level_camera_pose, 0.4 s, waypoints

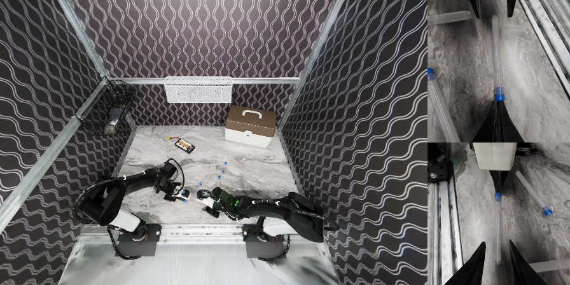R -41 841 257, -66 72 21, 30 0 95, 38. L -174 867 300, 52 83 -20, -35 0 -94, 6. Camera 891, 0 78 63, 100 0 0
R490710314434572521530500595038 L457717325552583480465500406006

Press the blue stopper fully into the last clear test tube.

R490710314433572521530500595038 L454715325551583480465499406006
